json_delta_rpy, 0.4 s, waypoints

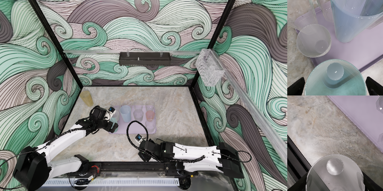R 101 -65 87, 36 44 -82, 76 -65 -1, 76. L 270 162 112, 49 -29 -82, -50 -86 0, 96. Camera -130 -64 879, 65 0 -76, 0 -100 0

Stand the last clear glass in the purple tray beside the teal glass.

{"right": {"position": {"x": 4.6, "y": 2.4, "z": 24.1}, "rotation": {"roll": 0.0, "pitch": -0.5, "yaw": -0.4}, "grip": 0.70}, "left": {"position": {"x": 2.9, "y": 24.0, "z": 59.8}, "rotation": {"roll": -0.1, "pitch": -0.2, "yaw": -0.2}, "grip": 1.00}}
